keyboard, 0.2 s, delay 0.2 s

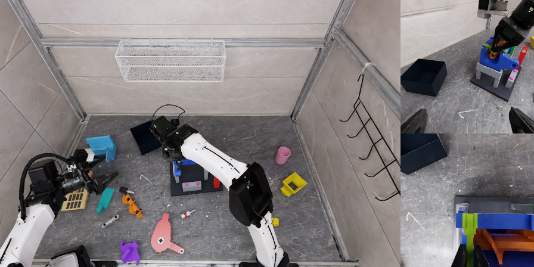R -89 705 493, -8 89 46, 99 3 11, 10. L -321 657 405, 72 24 65, 67 -1 -74, 88. Camera 873, 0 76 65, 100 0 0

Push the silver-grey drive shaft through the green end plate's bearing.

R> r10 s7 z10
